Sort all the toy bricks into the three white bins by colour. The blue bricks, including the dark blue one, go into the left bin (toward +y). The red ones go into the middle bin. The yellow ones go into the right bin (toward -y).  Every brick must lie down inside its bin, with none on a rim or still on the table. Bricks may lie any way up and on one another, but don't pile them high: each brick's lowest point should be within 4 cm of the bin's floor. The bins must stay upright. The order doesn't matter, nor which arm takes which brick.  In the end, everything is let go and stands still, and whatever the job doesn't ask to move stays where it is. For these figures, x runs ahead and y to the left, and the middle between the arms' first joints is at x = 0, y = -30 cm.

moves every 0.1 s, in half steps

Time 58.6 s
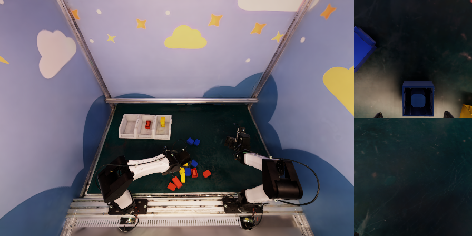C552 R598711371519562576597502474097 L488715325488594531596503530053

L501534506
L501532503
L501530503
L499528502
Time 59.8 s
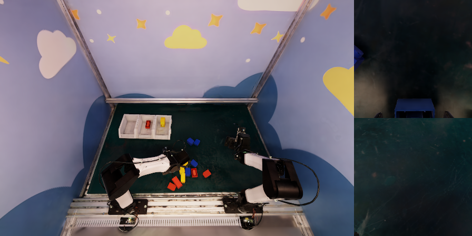C552 R598711371519562576597502474097 L488721328489594532596502529053

L498510492
L501506494
L504504498
L501502498
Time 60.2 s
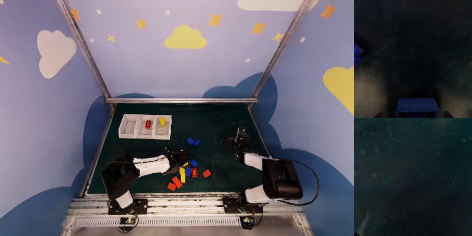C552 R598711371519562576597502474097 L488722327489594531596501529053

hold
hold
hold
hold
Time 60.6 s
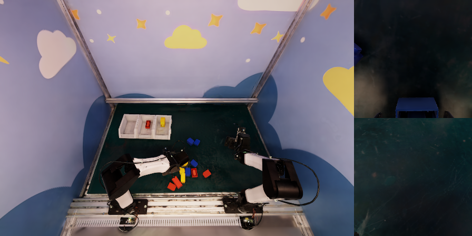C552 R598711371519562576597502474097 L488722327490595531596501529053

L498500499499500502460
L498500499499500502460
L498500499499500502465
L498500499499500502470
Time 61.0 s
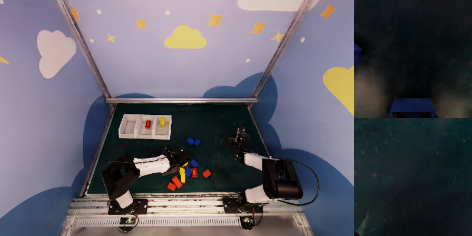C552 R598711371519562576597502474097 L488722327489595531596501529031

L500500500500500500470
L500500500500500500470
L497470505
L493442507500502500490
L481410526501506498490
L472384541503510495490
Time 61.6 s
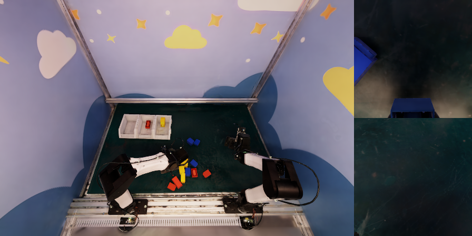C552 R598711371519562576597502474097 L485716329488595529596503529031

L459392550503512495490
L453412549501514498490
L451438545499516502490
L451448547499518502490
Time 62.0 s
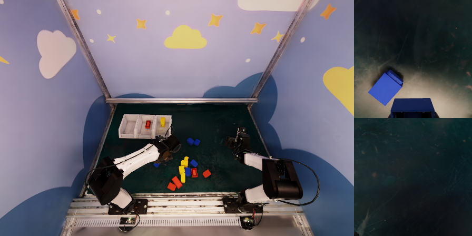C552 R598711371519562576597502474097 L476705338489595529596503527031

L455450552501518498490
L457448558505518496490
L459450562506518494490
L458452563507518493490
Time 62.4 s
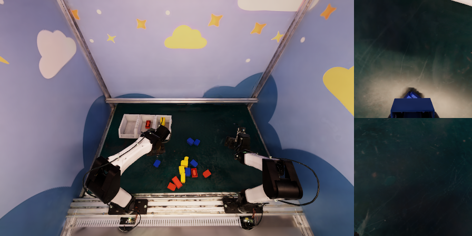C552 R598711371519562576597502474097 L466701346489596527597504523031

L459456566509518494490
L459464569508518495490
L461470570508518495490
L460476572507518497490
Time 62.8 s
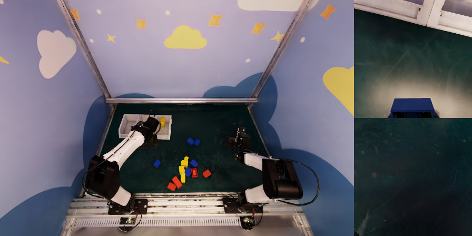C552 R598711371519562576597502474097 L457697355491596527598503520031

L459478573507518497490
L458476578509518496490
L457474579509518496490
L457474579509518496490
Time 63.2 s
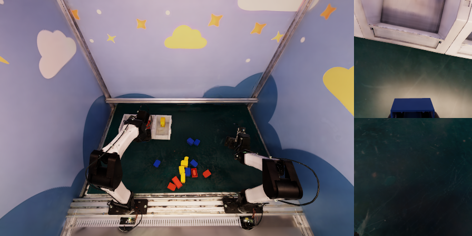C552 R598711371519562576597502474097 L447697365493596526599503515031

L457474579509518496490
L457476577509516496490
L456476574509516496490
L454476573508516498490
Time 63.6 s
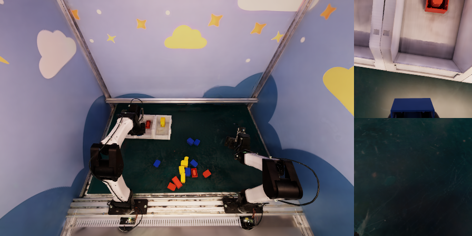C552 R598711371519562576597502474097 L438696375495596527599502511031

L453476575508516498490
L453476575508516498490
L452476574508514498490
L451476571508514498490
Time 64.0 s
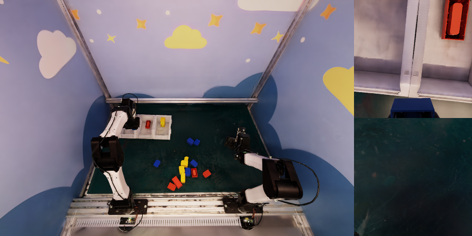C552 R598711371519562576597502474097 L428694386497596528600502506031

L451478571508514498490
L454480570508514498490
L474484550506512499490
L479490546506512499490
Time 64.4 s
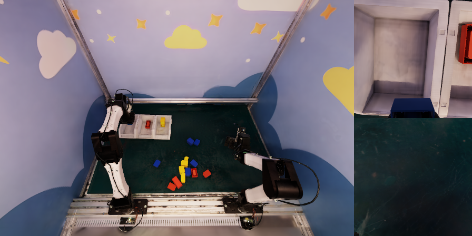C552 R598711371519562576597502474097 L420694395498596528600502503031

L483494542506510499490
L479494548508510498490
L482492536508506498490
L488496530508506498490
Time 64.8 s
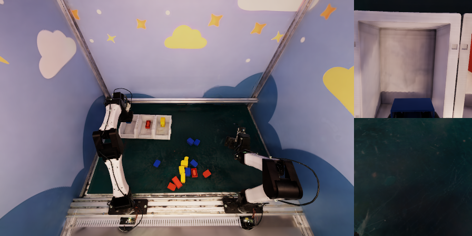C552 R598711371519562576597502474097 L416696399499596528600501500031

L495496530508506498490
L498498534508504498490
L498498534508504498490
L496498528508502498490
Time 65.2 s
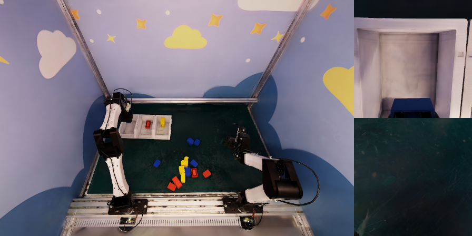C552 R598711371519562576597502474097 L415698401500596527600501498031

L496496528510502499490
L495494530510502499490
L496492533512502500490
L498488529512502500490
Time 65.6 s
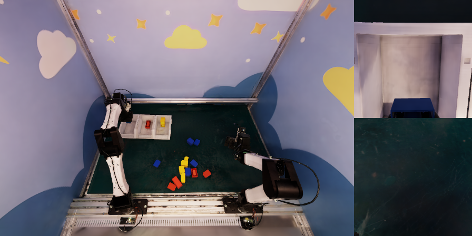C552 R598711371519562576597502474097 L415700402500596526600501498031

L500486523510502499490
L500482523512502500490
L500484523512502500490
L501484522510502499490
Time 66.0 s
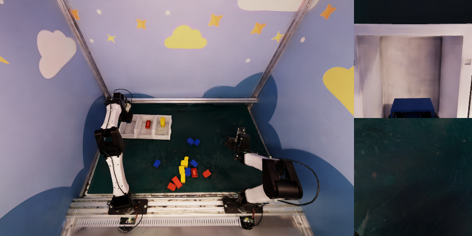C552 R598711371519562576597502474097 L415700403500596527600501497031

L501484522510500499490
L500488519510500499490
L501496510
hold
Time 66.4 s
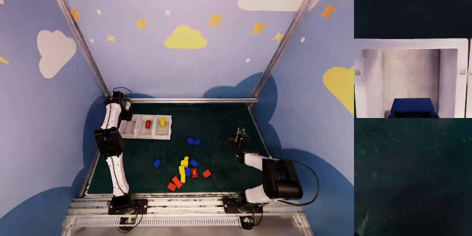C552 R598711371519562576597502474097 L415698406500595532600501497031

hold
L500502496
L500502493
L500498496
